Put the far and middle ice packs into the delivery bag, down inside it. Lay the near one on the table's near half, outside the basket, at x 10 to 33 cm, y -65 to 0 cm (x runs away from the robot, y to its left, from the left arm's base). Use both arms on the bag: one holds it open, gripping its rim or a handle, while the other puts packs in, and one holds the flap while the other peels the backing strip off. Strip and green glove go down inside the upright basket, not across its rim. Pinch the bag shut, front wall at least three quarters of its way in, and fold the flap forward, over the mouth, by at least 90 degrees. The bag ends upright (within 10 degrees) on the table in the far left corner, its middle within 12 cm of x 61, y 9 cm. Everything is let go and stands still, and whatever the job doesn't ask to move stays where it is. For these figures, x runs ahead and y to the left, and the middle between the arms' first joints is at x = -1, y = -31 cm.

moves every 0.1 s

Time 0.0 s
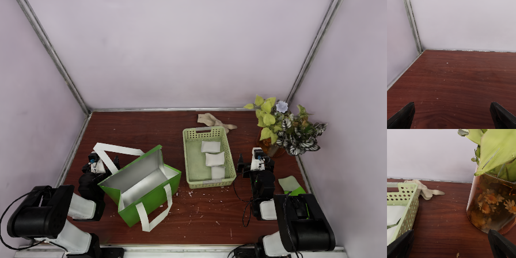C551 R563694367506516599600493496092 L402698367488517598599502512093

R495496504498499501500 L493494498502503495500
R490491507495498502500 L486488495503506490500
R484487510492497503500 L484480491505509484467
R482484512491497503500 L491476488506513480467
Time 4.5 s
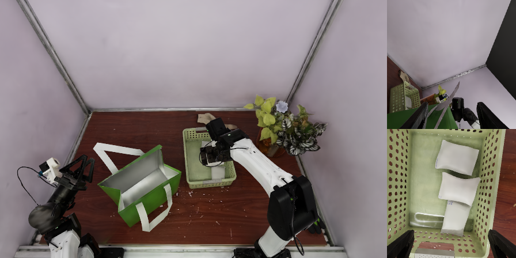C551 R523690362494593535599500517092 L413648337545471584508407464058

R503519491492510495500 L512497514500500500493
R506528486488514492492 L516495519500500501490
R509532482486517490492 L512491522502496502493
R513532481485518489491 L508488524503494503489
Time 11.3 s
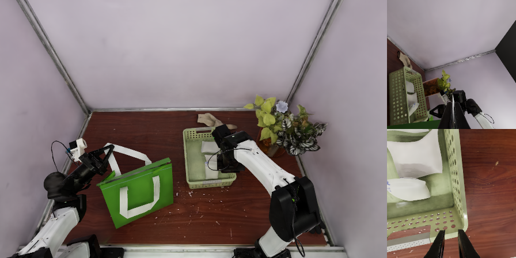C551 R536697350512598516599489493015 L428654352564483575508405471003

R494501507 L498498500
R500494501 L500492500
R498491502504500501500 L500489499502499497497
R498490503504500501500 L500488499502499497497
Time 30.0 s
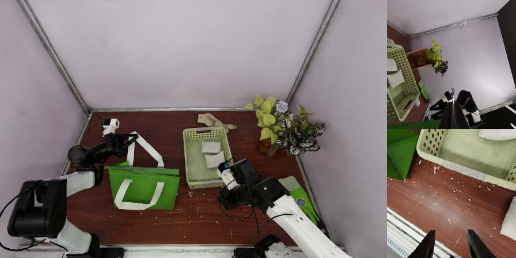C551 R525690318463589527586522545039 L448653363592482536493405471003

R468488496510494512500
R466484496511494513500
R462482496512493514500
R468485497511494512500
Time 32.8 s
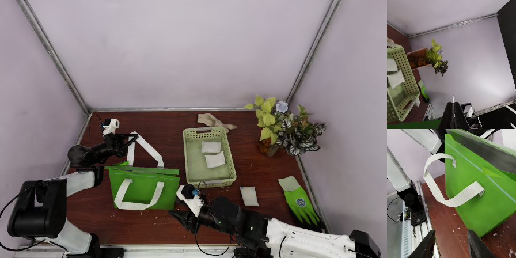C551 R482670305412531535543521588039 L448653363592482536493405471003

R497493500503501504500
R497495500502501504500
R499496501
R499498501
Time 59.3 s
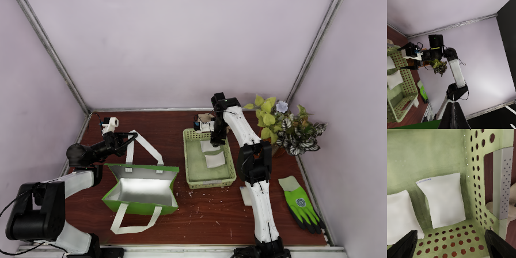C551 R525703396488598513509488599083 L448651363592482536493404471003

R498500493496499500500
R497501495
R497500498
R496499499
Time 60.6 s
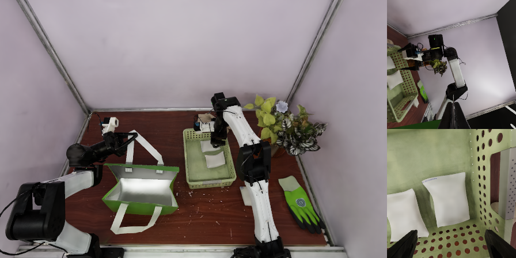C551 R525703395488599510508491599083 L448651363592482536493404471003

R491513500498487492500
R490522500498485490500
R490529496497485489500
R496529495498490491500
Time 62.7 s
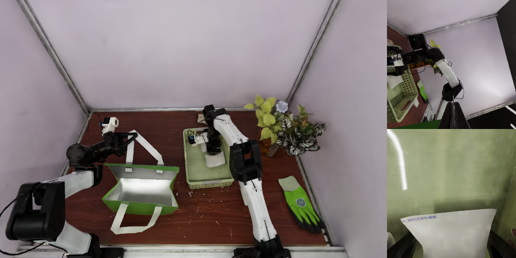C551 R521722395494600505491494599083 L448651363592482536493404471003

R502500500
R502500500
R502500500
R502500500
R502500500
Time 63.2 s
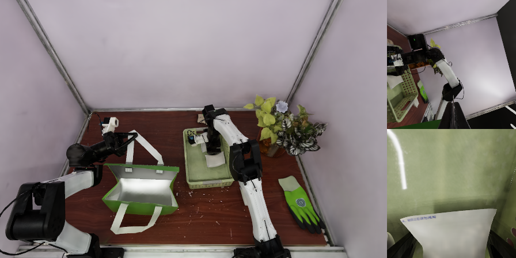C551 R521722395495600506491494599083 L448651363592482536493404471003

R502500500
hold
R501500500500500499460
R501500500500500499460
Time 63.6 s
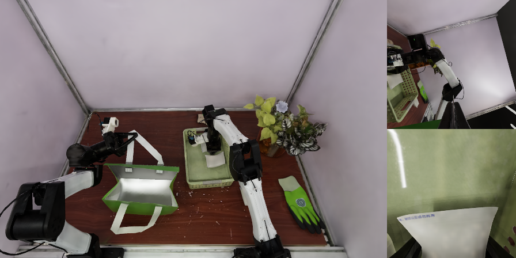C551 R522722395497600506491494599059 L448651363592482536493404471003

R499500500500500501460
R498500499499500502462
R498500499499500502462
R498499499499500501462
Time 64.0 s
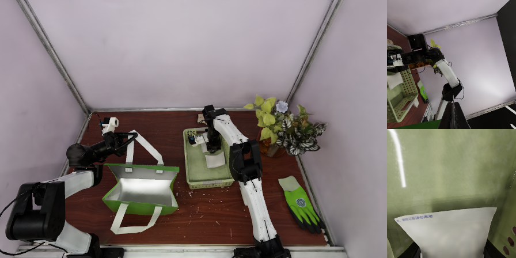C551 R522722396497600506491493599053 L448651363592482536493404471003

R498499499
R498499499
hold
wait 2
R498500501
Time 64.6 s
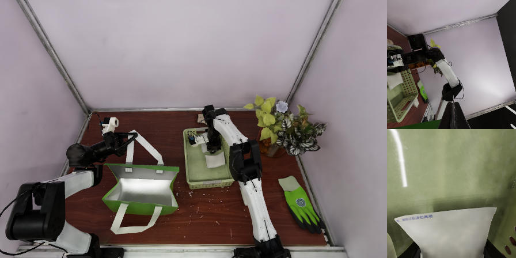C551 R522722395498600505491495599053 L448651363592482536493404471003

R498500501
R498500501
R498500501
R498500501
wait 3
R499480499502500501490
R499461496
R498441493504500502490
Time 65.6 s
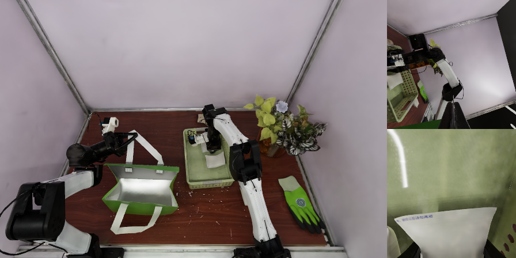C551 R521719395497600505491495599053 L448651363592482536493404471003

R498425490506501503490
R494416479507502506490
R494431480506502505490
R490430475507502507490
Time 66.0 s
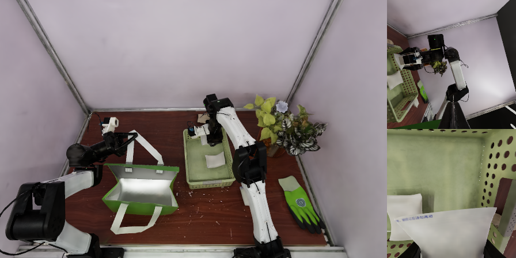C551 R520700392492599512492488599053 L448651363592482536493404471003

R486436466505502508490
R483437456504503509490
R479432450505503510490
R477430448507503511490
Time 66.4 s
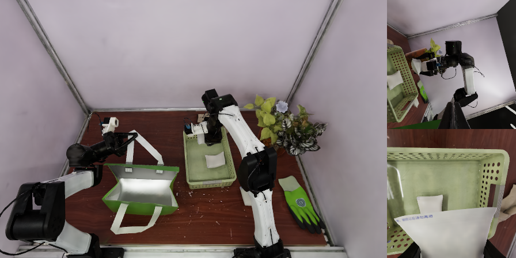C551 R514683380484598515494484598053 L448651363592482536493404471003

R478433446507503511490
R480439445507503511490
R481443444506503511490
R482446443506504512490
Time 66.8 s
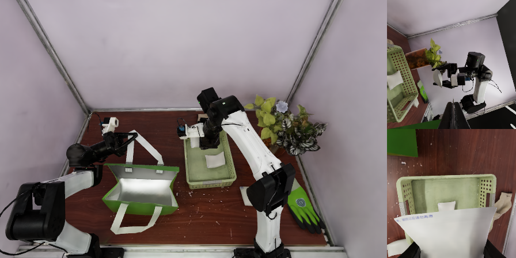C551 R507665363475594521496477597053 L448651363592482536493404471003

R482447441506504512490
R482449441507504513490
R482451440507503514490
R483453440506504514490
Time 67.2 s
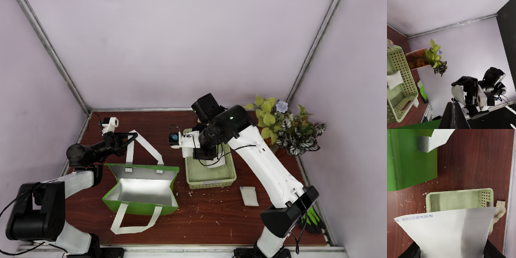C551 R499650343463589526498471596053 L448651363592482536493404471003

R484461449506504513490
R486468457505504512490
R489475465505505510490
R492480479505506508490
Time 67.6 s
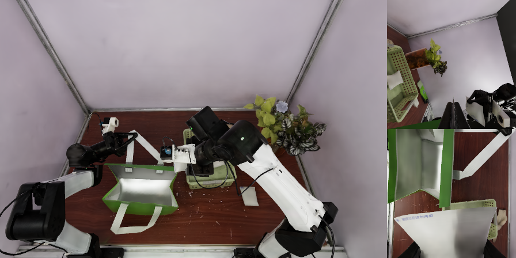C551 R494642327454585526499470595053 L448651363592482536493404471003

R486481481505505509490
R481482481506505510490
R476482477506504511490
R481482482506504511490
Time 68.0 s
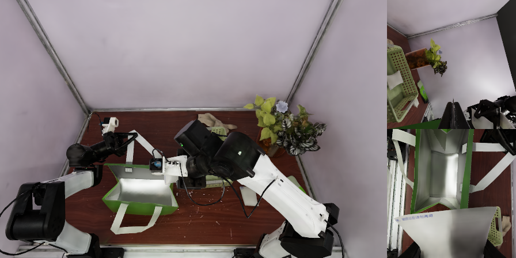C551 R487641317450583525498470595053 L448651363592482536493404471003

R482483490506505512490
R483486495507506511490
R482487495506505511490
R483486497506505511490
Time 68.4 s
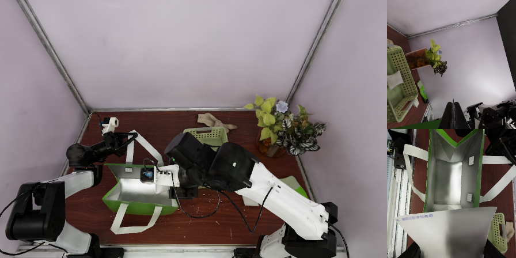C551 R481641312447581525499470595053 L448651363592482536493404471003

R486485500506505510490
R489485502506505510490
R490485502506504509490
R490486502505504509490
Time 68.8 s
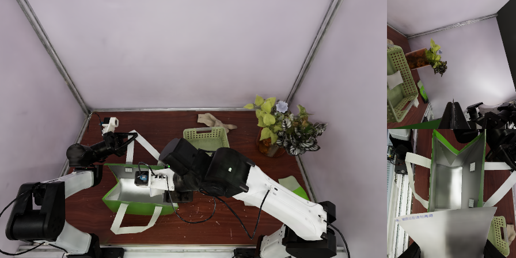C551 R478641310445580526500469595053 L448651363592482536493404471003

R490485502505504509490
R490486502505504509490
R492488503505504508490
R494488504505503507490
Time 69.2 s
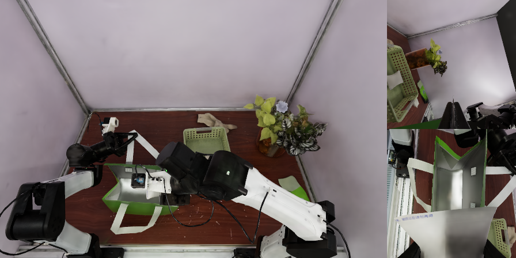C551 R476641309444578527501469595053 L448651363592482536493404471003

R496487506505504507490
R497486506505504507490
R497486506505503507490
R497487506505503507490
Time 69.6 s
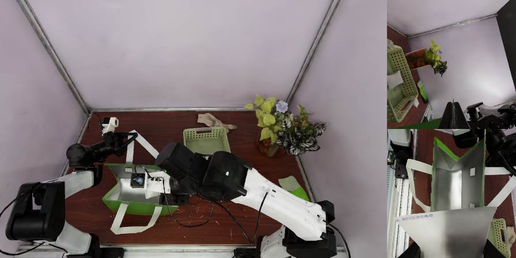C551 R476641309443578528502468595053 L448651363592482536493404471003

R498487505504503506490
R499488503503502505490
R499491502502501504490
R500495501
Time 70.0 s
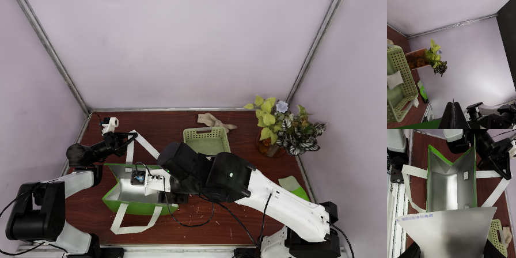C551 R475638310440574532506465593053 L448651363592482536493404471003

R500498500
hold
R500503500
R500503500
R500503500
R500503500
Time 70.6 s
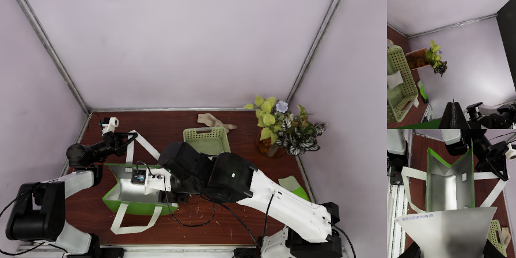C551 R475637310440573532506464593053 L448651363592482536493404471003

R500503500
hold
hold
hold
R491511504502502494490
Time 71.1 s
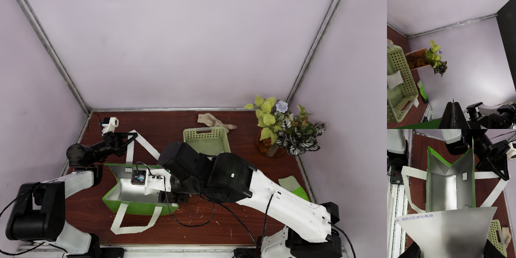C551 R475638310440573532506464593053 L448651363592482536493404471003

R482523509504504488490
R481523509504504488490
R481528512505505486490
R485527514506506487490
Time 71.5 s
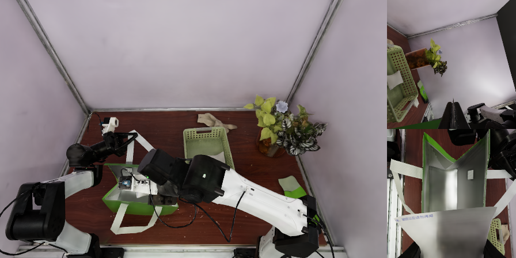C551 R468647313451579535504461592053 L448651363592482536493404471003

R490515511505505491490
R491519512504504493490
R493523514503504494490
R494519518502504496490
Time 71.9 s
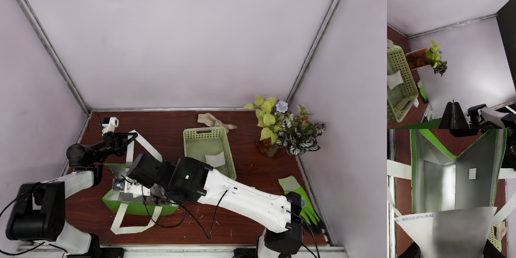C551 R465653315457581539504458591053 L448651363592482536493404471003

R494518522502503496490
R496509524502502497490
R499501525502501498490
R499500518
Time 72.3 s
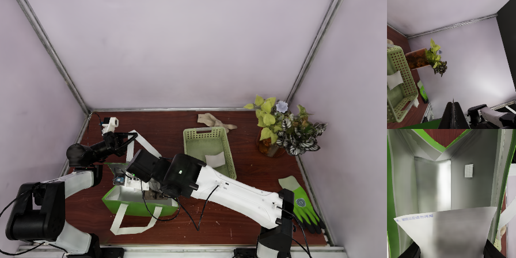C551 R465656321460582541506458590053 L448651363591482536493404471003

R497501511
R496511503500499499490
R496520499499500498490
R497532498498501497490
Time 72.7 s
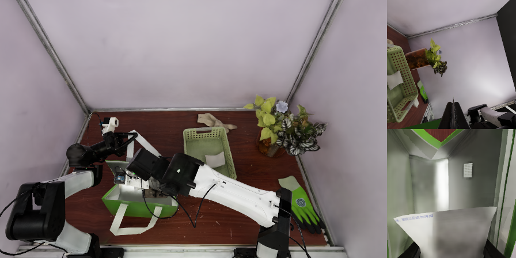C551 R464660322462583541505458591053 L448651363591482536493404471003

R497535498498501498490
R496532504498503500490
R495528509498504502490
R494524513499505503490
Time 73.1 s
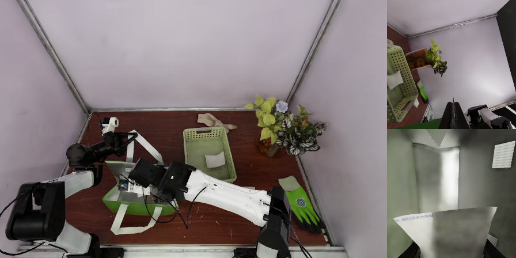C551 R464673323466585539505460592053 L448651363591482536493404471003

R494528515499506502490
R497532517499507499490
R497537516499508496490
R497541513499508494490
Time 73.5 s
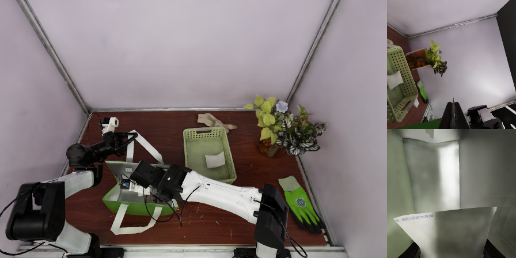C551 R463681326468586540510462592053 L448651363591482536493404471003

R498543511499508492490
R499542511497508492490
R499541511496507492490
R497540514500505492490
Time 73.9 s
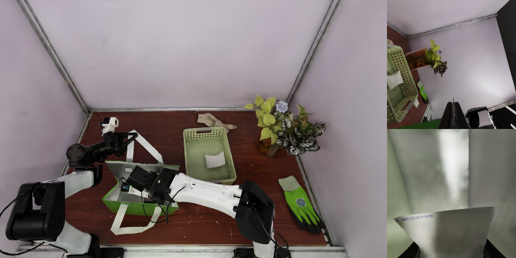C551 R461694328477590538512464593053 L448651363591482536493404471003

R495537518503502492490
R493532519507500493490
R494527520508499493490
R495522519508499493490
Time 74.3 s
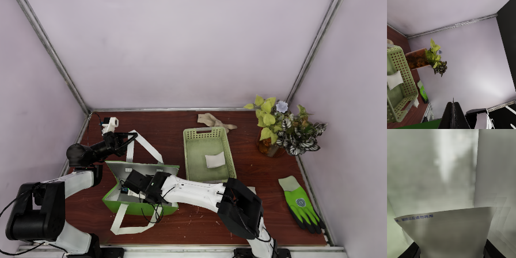C551 R458704332481589541511460591053 L448651363591482536493404471003

R498515515506499494490
R499513512504499494490
R499510511504499495490
R498510511503499496490
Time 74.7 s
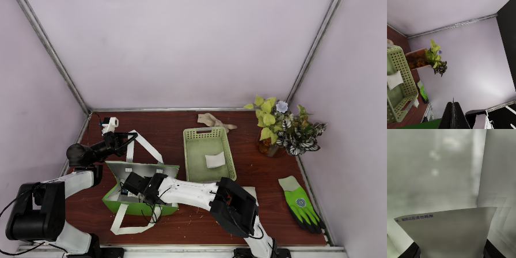C551 R458708333484589543509458590053 L448651363591482536493404471003

R498510511503499496490
R499510511502499496490
R499509511502499496490
R499513511502499495490
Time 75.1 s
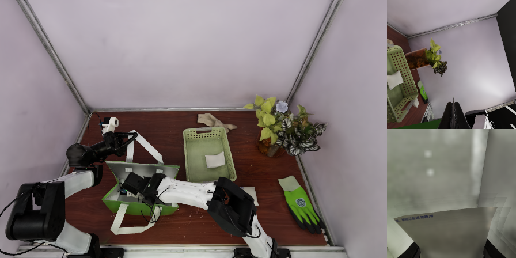C551 R456709334483588544508457590053 L448651363592482536493404471003

R501514510502499495490
R503515509501500494490
R503514508501500495490
R503515508501500495490
R503515508501500495490
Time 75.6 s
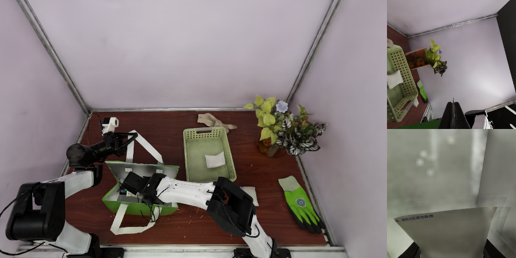C551 R456709335483588545507456589053 L448651363592482536493404472003

R503515508501500495490
R503515506500500495490
R504515504499500496490
R505511502499500497490
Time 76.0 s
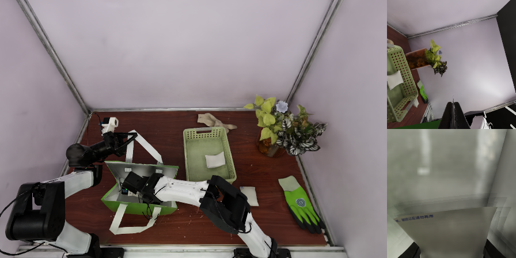C551 R456715338487588545505455589053 L448651363591482537493404471003

R502493497
R501491496
R501491496
R501492496
R502492497
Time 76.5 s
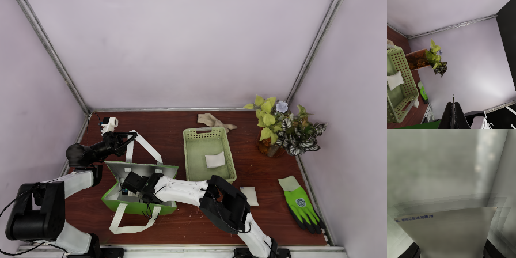C551 R456715338487588545505455589053 L448651363591482537493405471003

R502492497
R502492498
R500492499
R499492500
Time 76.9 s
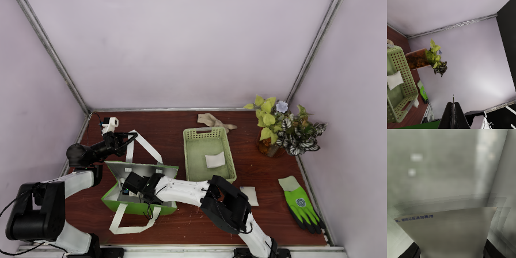C551 R457714337488589545505455589053 L448651363591482536493405471003

R499493500
R498495500
R498497500
R498499500
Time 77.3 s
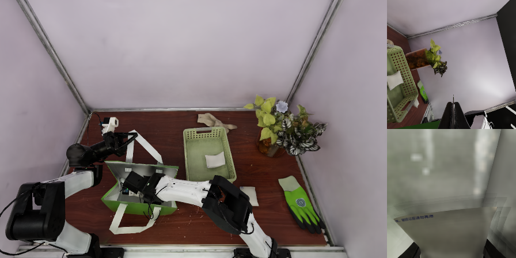C551 R457713337487588545505455589053 L448651363591482536493404471003

R498499500
R498499500
R498499500
R498499501
R498499500
R498499500
R498499500
R498499500
R498499501
R498499500500500500517
R499500500500500500517
R500501500500500500515
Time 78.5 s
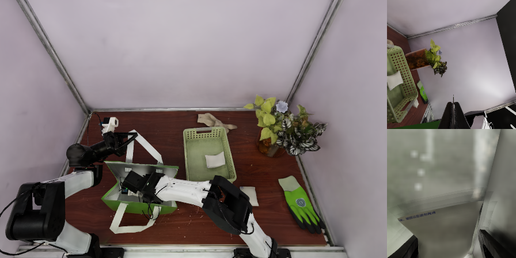C551 R457712337487588545505455589068 L448651363591482537493404471003

R501502500
R501502500
R501502500
R506490494497502502500
R511477487495504504500
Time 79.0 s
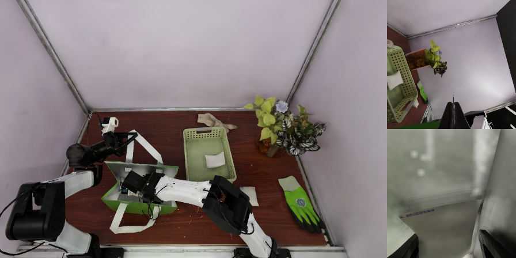C551 R457711337486588545506455589068 L448651363591482537493404471003

R512473485494504505500
R515467481493505507492
R517469480492505506492
R516478481492504505495
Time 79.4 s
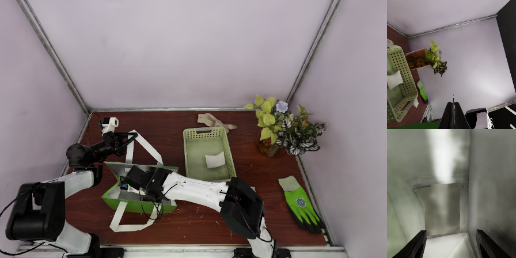C551 R459698333479588543512459590061 L448651363591482537493404472003

R515477483495502504485
R514475486498500504485
R512479488499499502492
R509476486499496503494
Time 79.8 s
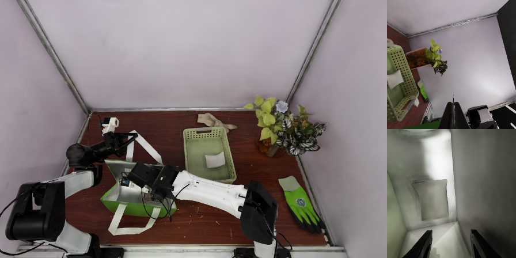C551 R462686331473586544516459590045 L448651362592483536493405471003

R508474486498493503494
R506477487498493503500
R504472484498492502500
R502469481499491502500
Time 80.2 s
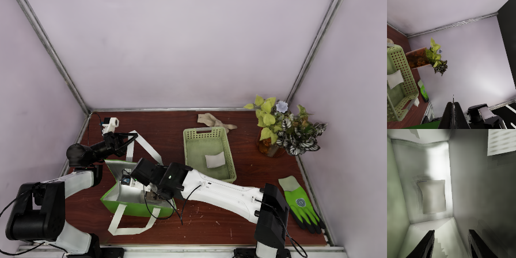C551 R463677328467584543514459590041 L448651362592483536493405471003

R500473481499491501500
R502470479499492500500
R503468480499493499500
R503473482499495498500
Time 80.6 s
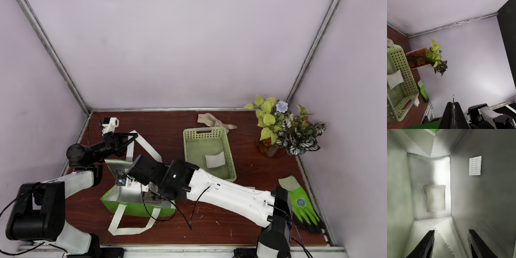C551 R462664323461581543509457590041 L448651362592483536493405471003

R507472482499495499500
R511472482499496499500
R511476485499496499500
R514471486499496500500
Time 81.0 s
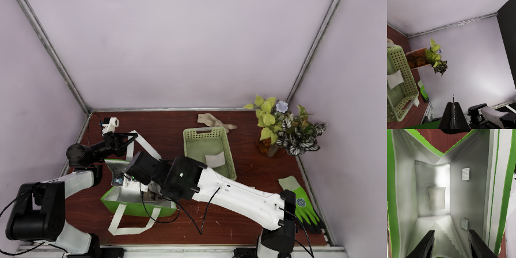C551 R464653319457580542507456590041 L448651363592483536493405471003

R518470487499495501500
R517473488498495500500
R526481495497495498540 L500500502
R534490504495495496540 L500500504
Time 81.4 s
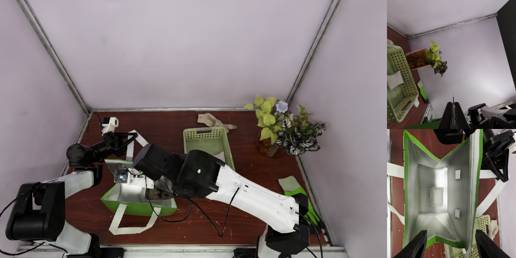C551 R469643317453578542506456589070 L448651363592482536493405471003

R540498510494495494524 L500500505
R541506516493496492500 L500500505
R538514515492495492500 L500500505
R535521516491494491500 L500500505
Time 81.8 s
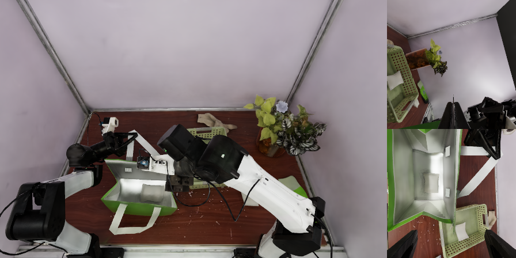C551 R483641325457581540505458591083 L448651363591482536493405471003

R524521509492494493500 L500500505
R521524509491494493500 L500500504
R521526512491494493500 L500499502
R527529517490495492500
